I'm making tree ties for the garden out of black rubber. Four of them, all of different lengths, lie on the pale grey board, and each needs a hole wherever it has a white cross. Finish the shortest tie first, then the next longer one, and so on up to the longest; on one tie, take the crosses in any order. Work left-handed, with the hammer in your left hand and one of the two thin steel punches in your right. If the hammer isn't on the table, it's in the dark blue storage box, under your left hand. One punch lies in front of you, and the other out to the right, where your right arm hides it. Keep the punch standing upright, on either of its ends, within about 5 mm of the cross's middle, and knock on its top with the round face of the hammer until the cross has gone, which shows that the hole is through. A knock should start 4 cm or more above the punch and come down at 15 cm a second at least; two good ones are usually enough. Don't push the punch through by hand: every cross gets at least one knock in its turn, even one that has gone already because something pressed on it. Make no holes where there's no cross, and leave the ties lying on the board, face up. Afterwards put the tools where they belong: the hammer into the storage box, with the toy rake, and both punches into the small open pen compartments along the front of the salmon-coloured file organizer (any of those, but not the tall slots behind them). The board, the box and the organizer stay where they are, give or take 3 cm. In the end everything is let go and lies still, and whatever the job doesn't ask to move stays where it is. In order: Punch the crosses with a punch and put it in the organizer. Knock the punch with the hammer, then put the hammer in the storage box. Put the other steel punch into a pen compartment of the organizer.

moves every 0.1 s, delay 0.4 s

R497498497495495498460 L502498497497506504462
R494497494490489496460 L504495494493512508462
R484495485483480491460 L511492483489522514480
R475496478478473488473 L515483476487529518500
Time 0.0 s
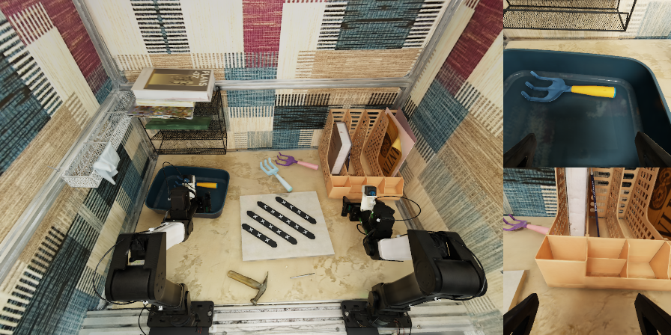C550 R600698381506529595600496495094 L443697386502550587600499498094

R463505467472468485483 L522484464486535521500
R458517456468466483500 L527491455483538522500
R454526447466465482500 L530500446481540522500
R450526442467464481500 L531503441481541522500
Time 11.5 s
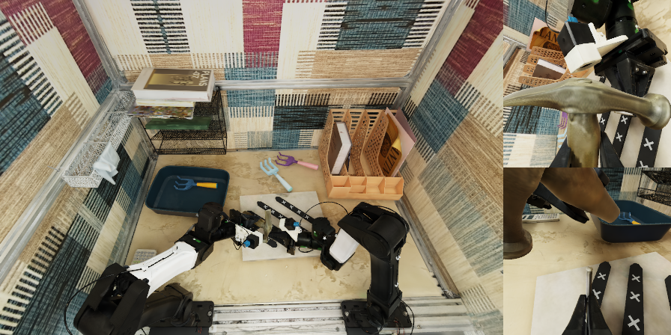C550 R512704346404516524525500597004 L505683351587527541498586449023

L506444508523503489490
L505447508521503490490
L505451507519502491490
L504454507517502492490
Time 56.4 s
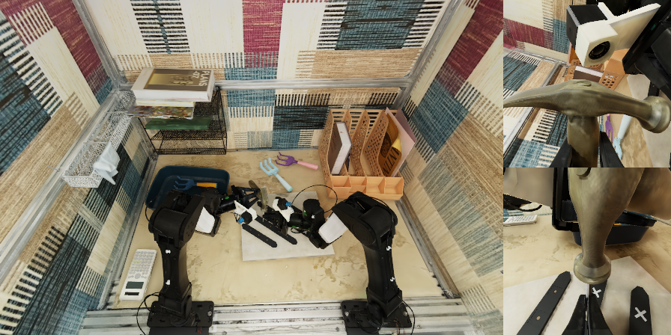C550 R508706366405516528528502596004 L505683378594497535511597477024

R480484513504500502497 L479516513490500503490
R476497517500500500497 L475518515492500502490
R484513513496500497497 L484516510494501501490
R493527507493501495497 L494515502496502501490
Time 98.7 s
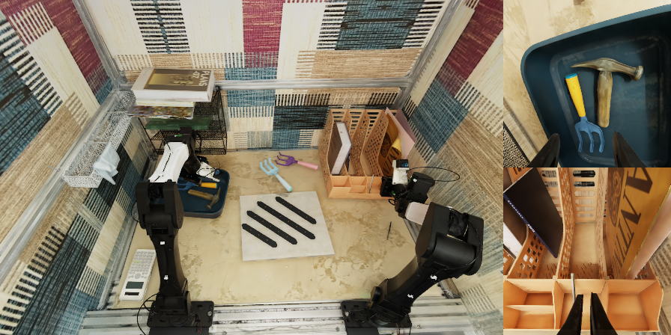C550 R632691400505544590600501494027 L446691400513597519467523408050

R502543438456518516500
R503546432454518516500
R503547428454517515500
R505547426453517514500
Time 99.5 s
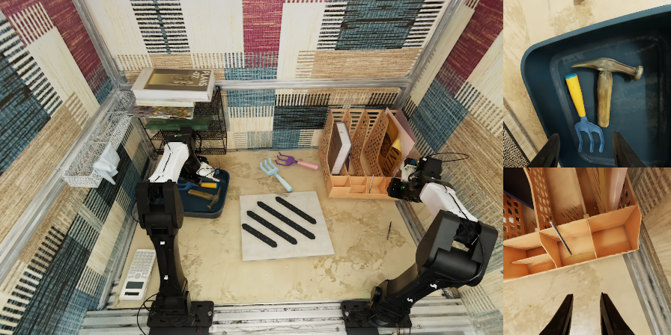C550 R634694380509587549594509467028 L446691400513597519467523408050

R499529461476506506500
R499517474484505504500
R500509481490504502500
R501507485492504502500
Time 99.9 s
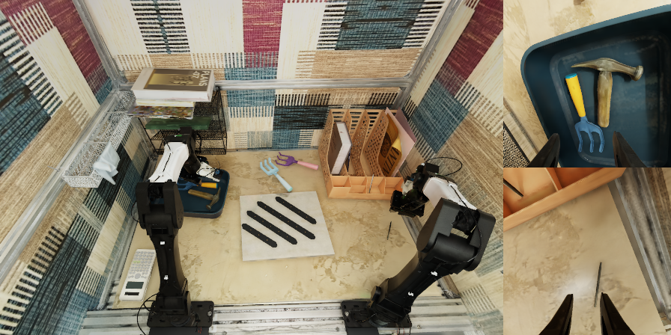C550 R635708363502599511589503455028 L446691400513597519467523408050

R500508485492503502500
R500508485492503502500
R500508487493503501500
R500507491495502501500
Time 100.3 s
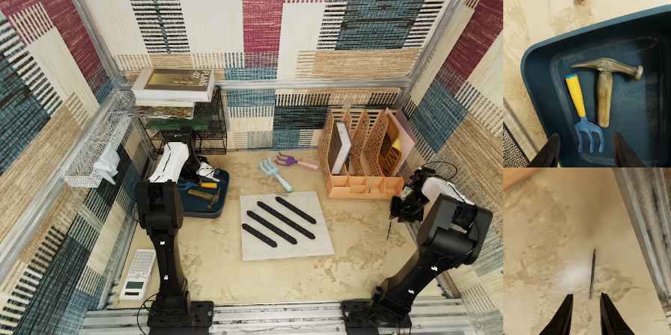C550 R634709362502600507589502454028 L446691400513597519467523408050

R500504495497501501500
R500502498
hold
hold
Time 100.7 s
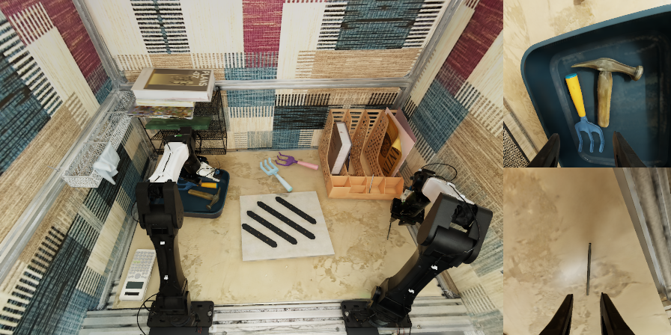C550 R635711359501600501588500452028 L446691400513597519467523408050

hold
hold
hold
hold
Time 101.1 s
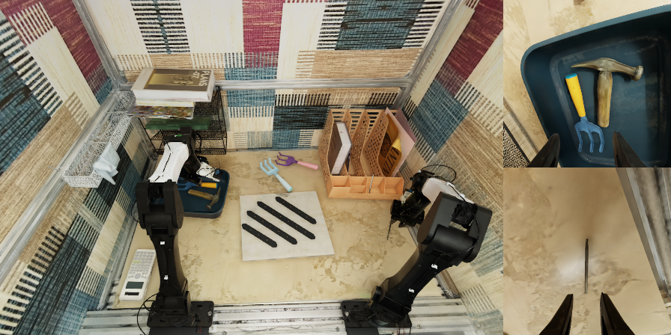C550 R635711358500600500587500451028 L446691400513597519467523408050

hold
R499510501
R500520501
R499527500
R498531498
R498528498
R499523500
R499519500
R498516499
R498512498
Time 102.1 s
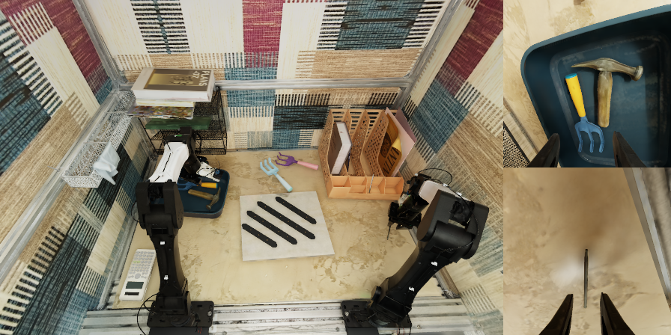C550 R635718358500600499587500451028 L446691400513597519467523408050

R497509497
R497507496
R496507495
R496507495
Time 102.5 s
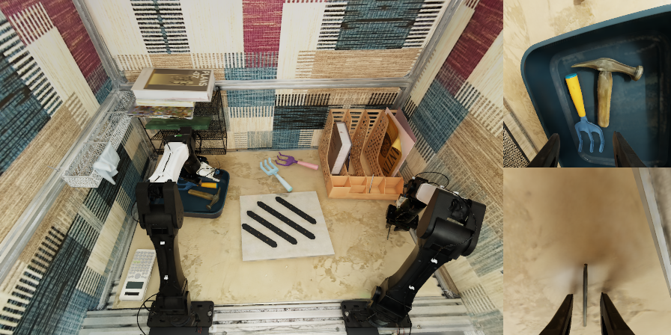C550 R635722359501600501587500451028 L446691400513597519467523408050

R496505496
R497504497
R496504496
R496504496
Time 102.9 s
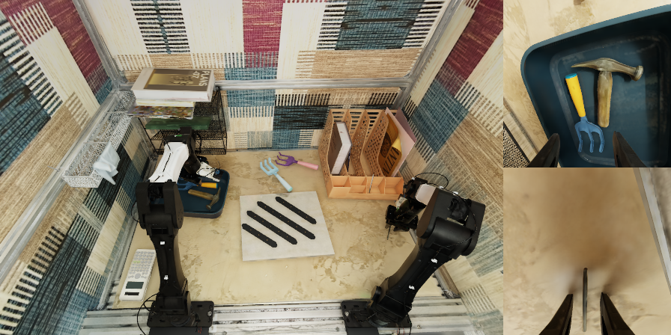C550 R635723359501600501587500451028 L446691400513597519467523408050

R496504496
R496504496
R496504496
R496504496
R496504496
R496504496
R496506496
R496507496
R496507496499500501473
R496507496499500501472
R496504495499500501489
R496504495
R496504495
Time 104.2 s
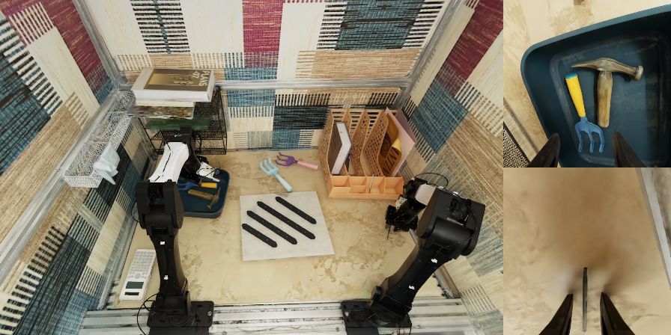C550 R636723359501600501587500451012 L446691400513597519467523408050

R496504495
R496488495
R496471495
R497472496
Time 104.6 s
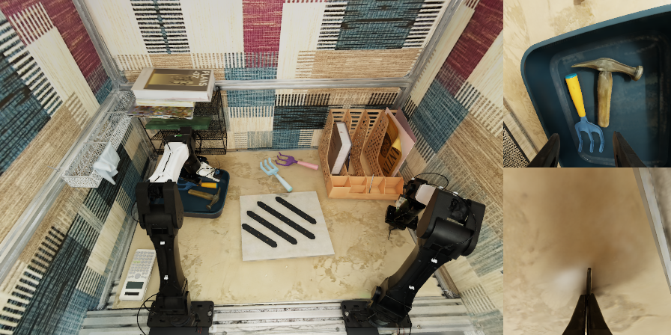C550 R636723359501600501587500451003 L446691400513597519467523408050

R499473499
R501479503
R501483503
R502484505503500498497
R502484506503500498497
R502486506503500498497
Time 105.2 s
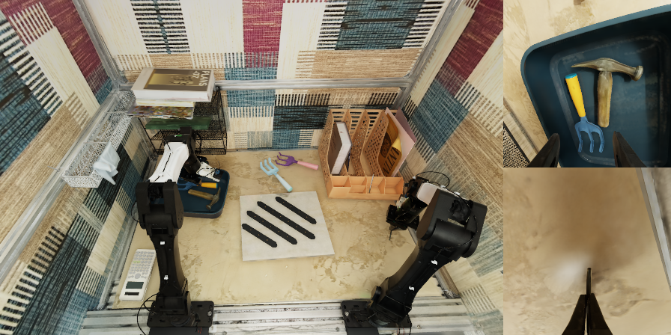C550 R634720357499600498587500451004 L446691400513597519467523408050

R501491504
R500497501
hold
hold
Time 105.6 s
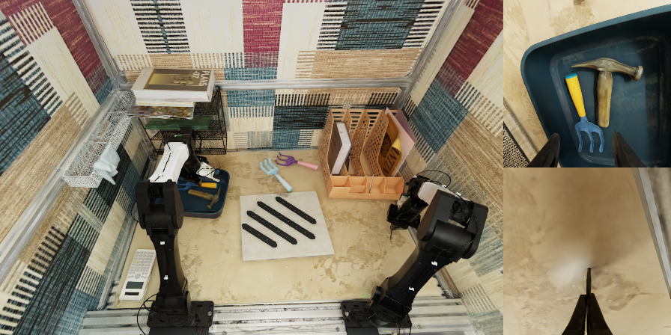C550 R635716358501600500587500451004 L446691400513597519467523408050

hold
hold
R503495510510498497497
R505488518520496494497
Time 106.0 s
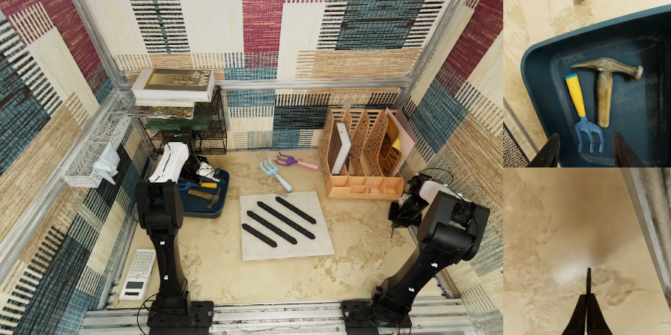C550 R635716358501600500587500451004 L446691400513597519467523408050

R506475533533493490497
R506465547541489487497
R505460557545487486497
R503458561545485486497
R499456563543483486497
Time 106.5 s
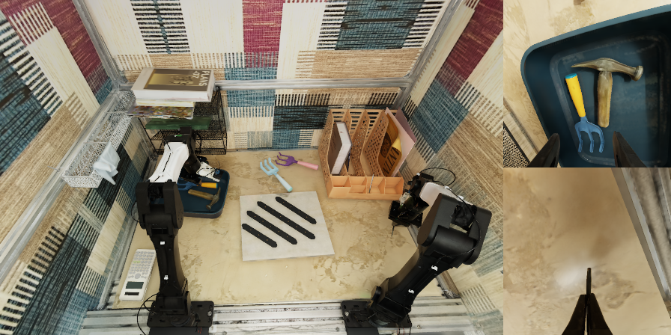C550 R635712360505599513588501452004 L446691400513597519467523408050

R496453564543481485497
R492453565542480484497
R490453563541480484497
R488461558536481485497
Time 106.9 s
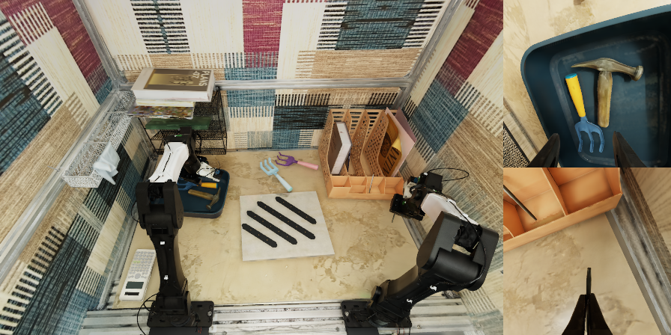C550 R637701373514585551592508462004 L446691400513597519467523408050

R488470553532482487497
R488492541522484491497
R489507529514487494497
R491507518509491495497
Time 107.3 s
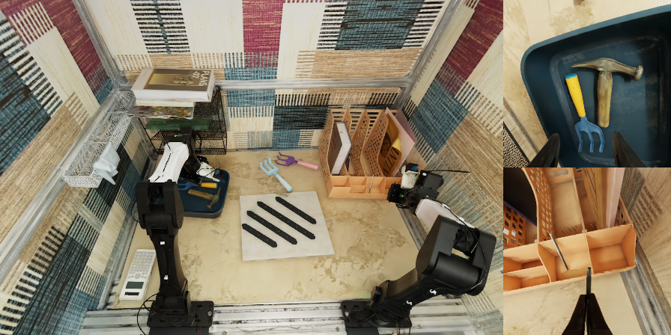C550 R635690390513559579598506480004 L446691400513597519467523408050

R492502511507493496497
R493499507506495496497
R494501505505496497497
R494503504504496497497
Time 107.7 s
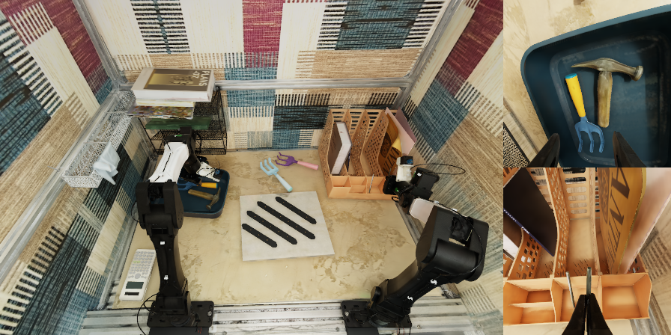C550 R633690400506547588599504491004 L446691400513597519467523408050

R494505503503496497497
R496504503502497498497
R498502502502498499497
R499499502
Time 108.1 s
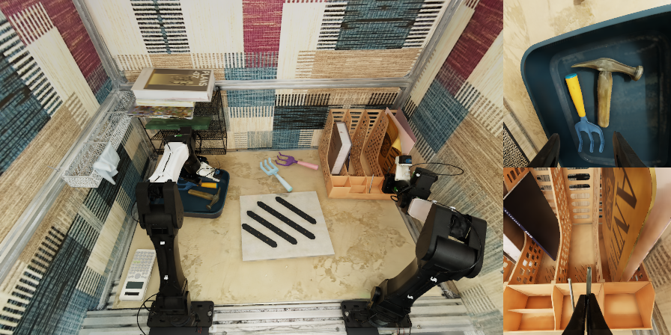C550 R632689401506544590600502492004 L446691400513597519467523408050

hold
hold
hold
R500502499
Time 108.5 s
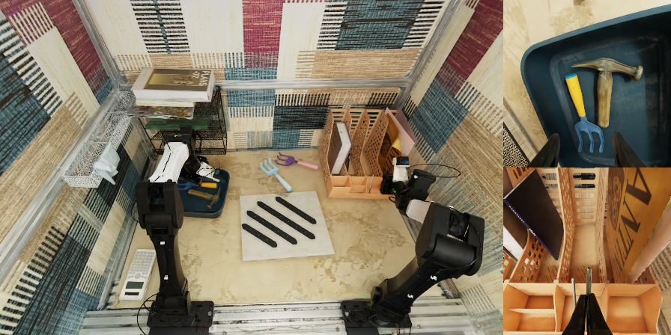C550 R631690402504542591600501495004 L446691400513597519467523408050

R500502499
hold
hold
R503512502498499500497
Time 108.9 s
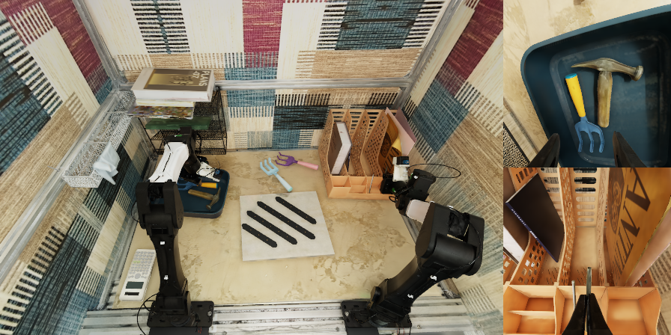C550 R631690402504542591600501496004 L446691400513597519467523408050

R505522506
R505530505
R505528504
R505517503503500498497
R505511503504500498497
R505503503504500498497
R505499503504500498497
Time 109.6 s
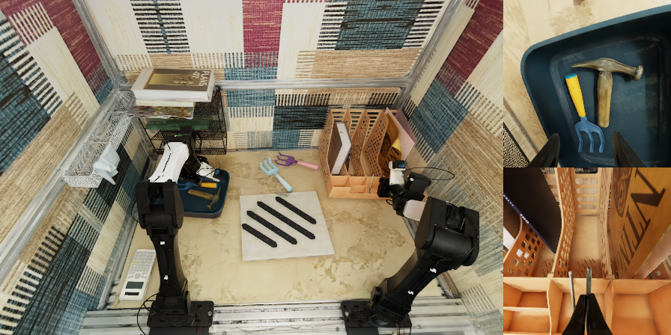C550 R631700402502546589600503497004 L446691400513597519467523408050

R504496502503500498516
R504496502503500498516
R504497501502500499513
R503499500
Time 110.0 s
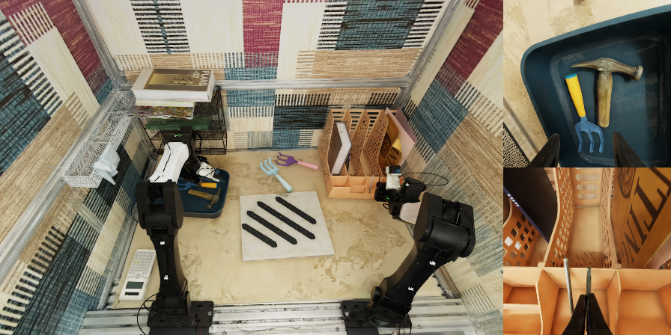C550 R631705403502545589600502497004 L446691400513597519467523408050

R503500499
R503500499
R502493489
R502485479
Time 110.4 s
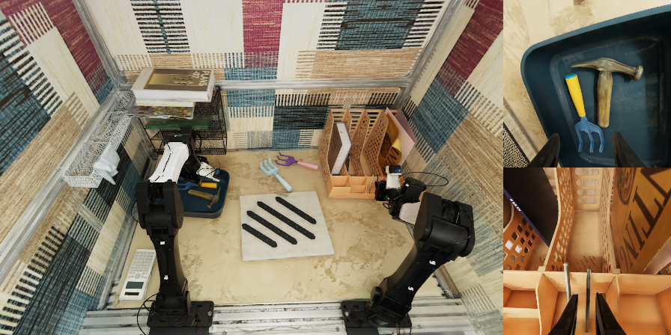C550 R631704403502543590600501498019 L446691400513597519467523408050

R502474461
R501459450
R500459456502500499531
R498469466501499499531
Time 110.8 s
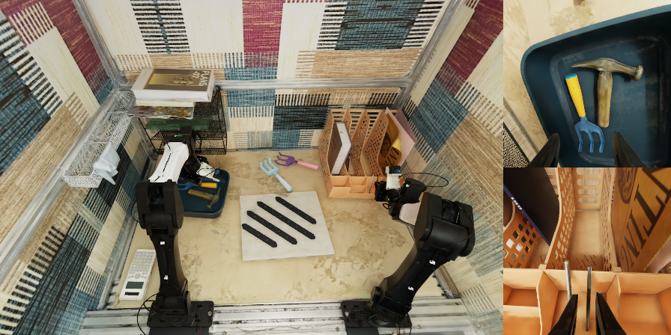C550 R631705401501545589600502498019 L446691400513597519467523408050

R496487481498498501516
R495500488496498502500
R496503493497499502500
R497500495
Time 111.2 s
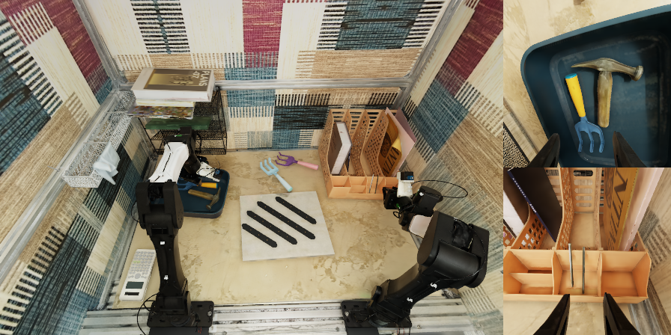C550 R633692388504540592600499496049 L446691400513597519467523408050

R499498496
R499496497
R500495498
R500495499
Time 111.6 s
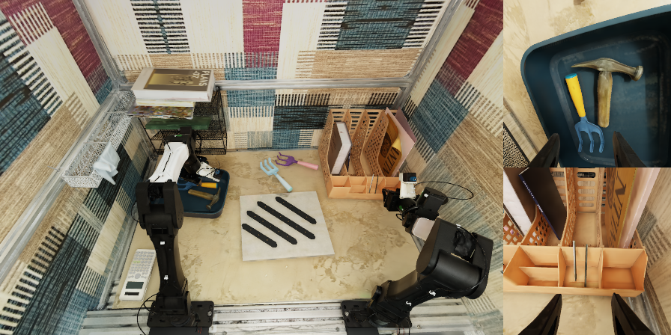C550 R632693385502543590600500498049 L446691400513597519467523408050

R500497499
hold
hold
hold
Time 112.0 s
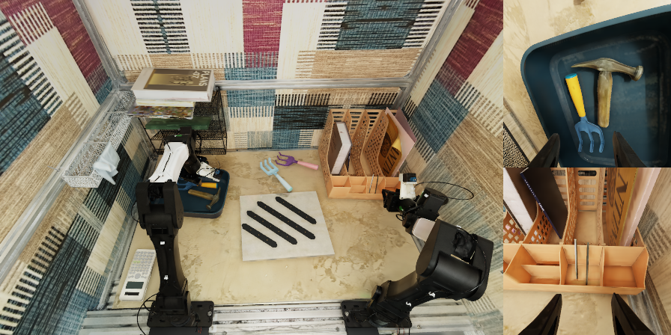C550 R632692385502543590600501498049 L446691400513597519467523408050

hold
hold
hold
hold
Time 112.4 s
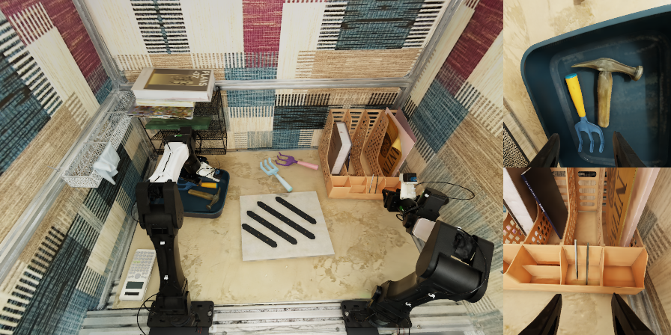C550 R632692384502543590600501498049 L446691400513597519467523408050

hold
hold
hold
hold
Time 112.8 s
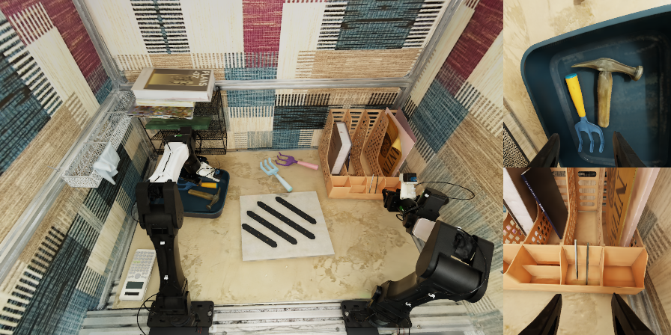C550 R632692384502543590600501498049 L446691400513597519467523408050

hold
hold
hold
hold
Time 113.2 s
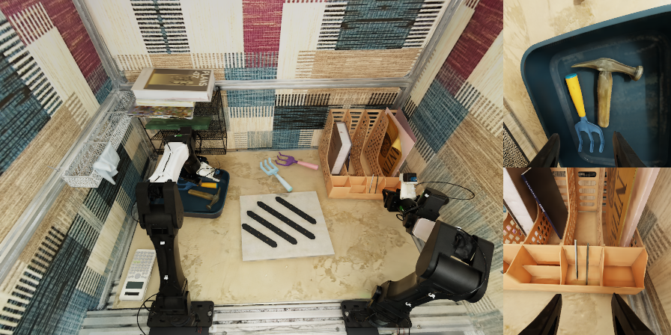C550 R632692384502543590600501498049 L446691400513597519467523408050

done
